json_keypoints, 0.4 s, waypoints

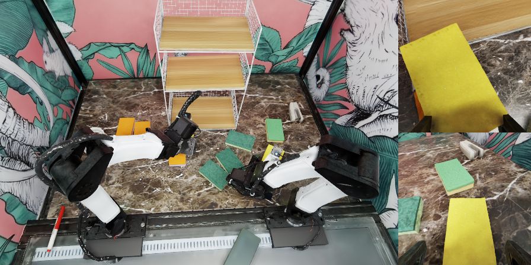R 195 -257 60, 76 -48 -43, -54 -84 -2, 85. L 291 61 74, 58 -19 -79, -31 -95 1, 63. Camera -190 38 838, 57 -4 -82, -6 -100 0
{"right": {"points": [103.2, -198.9, 111.2, 223.4, -212.3, 60.7, 166.4, -301.1, 58.8]}, "left": {"points": [221.8, 84.5, 169.6, 278.4, 22.0, 74.7, 303.9, 100.7, 74.2]}}

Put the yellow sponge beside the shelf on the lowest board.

{"right": {"points": [102.3, -202.4, 85.3, 222.1, -216.8, 34.4, 165.2, -305.3, 34.2]}, "left": {"points": [292.4, 72.1, 141.8, 354.6, 27.3, 47.1, 369.0, 67.3, 47.1]}}
